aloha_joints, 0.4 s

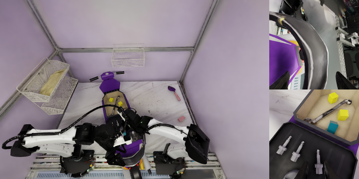R joints 59 75 48 -18 8 7, 199 1 142, 46 53 -71, 76 -66 0, 29. L joints -80 66 52 -32 31 -20, -37 -24 210, -41 -69 -59, -80 -2 59, 74. Camera -142 -89 869, 65 2 -76, 2 -100 -1
[-1.397, 1.145, 0.916, -0.557, 0.547, -0.350, 0.82, 1.028, 1.308, 0.833, -0.314, 0.135, 0.130, 0.31]

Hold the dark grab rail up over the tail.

[-1.395, 1.150, 0.908, -0.528, 0.575, -0.351, 0.82, 1.027, 1.308, 0.833, -0.313, 0.135, 0.130, 0.31]
